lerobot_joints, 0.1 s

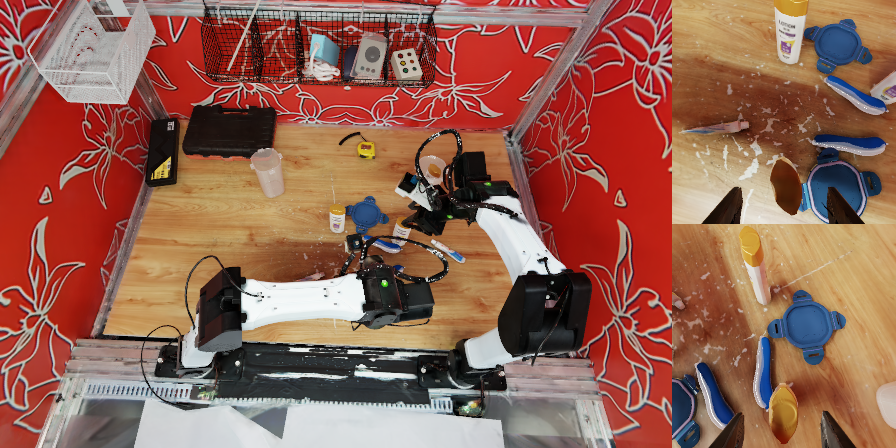R joints 6 89 69 -49 -34 -55, 334 -180 151, 26 59 -77, 92 -39 1, 50. L joints -81 116 104 -81 -39 -95, 171 -47 150, 62 16 -77, 25 -97 0, 52. Camera -112 -10 908, 48 1 -88, 4 -100 1
{"right_j1.pos": 6.3, "right_j2.pos": 89.1, "right_j3.pos": 69.1, "right_j4.pos": -49.0, "right_j5.pos": -33.7, "right_j6.pos": -55.2, "right_grip.pos": 53, "left_j1.pos": -81.2, "left_j2.pos": 116.5, "left_j3.pos": 104.1, "left_j4.pos": -81.3, "left_j5.pos": -39.3, "left_j6.pos": -95.3, "left_grip.pos": 56}

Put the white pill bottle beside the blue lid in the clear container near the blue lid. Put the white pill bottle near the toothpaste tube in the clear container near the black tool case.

{"right_j1.pos": 5.4, "right_j2.pos": 92.0, "right_j3.pos": 68.9, "right_j4.pos": -49.2, "right_j5.pos": -36.1, "right_j6.pos": -61.5, "right_grip.pos": 53, "left_j1.pos": -81.2, "left_j2.pos": 117.9, "left_j3.pos": 102.9, "left_j4.pos": -79.3, "left_j5.pos": -39.6, "left_j6.pos": -97.5, "left_grip.pos": 55}
